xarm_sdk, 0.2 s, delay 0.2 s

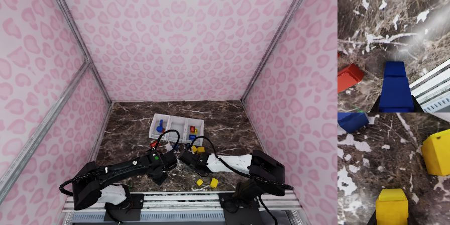R 198 -59 22, 41 12 -90, 26 -97 -1, 31. L 96 126 75, -1 1 -100, -68 -73 0, 31. Camera -116 58 889, 64 1 -77, -1 -100 -1
right.set_servo_cartesian([198.1, -58.8, 22.1, -179.6, -25.5, 14.8])
right.set_gripper_position(289)
left.set_servo_cartesian([96.1, 125.8, 74.5, 180.0, 0.8, -43.2])
left.set_gripper_position(290)

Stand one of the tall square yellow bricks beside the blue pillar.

right.set_servo_cartesian([196.1, -61.9, 20.0, -180.0, -24.9, 14.9])
right.set_gripper_position(0)
left.set_servo_cartesian([100.1, 128.7, 64.1, 181.4, 1.4, -44.4])
left.set_gripper_position(0)
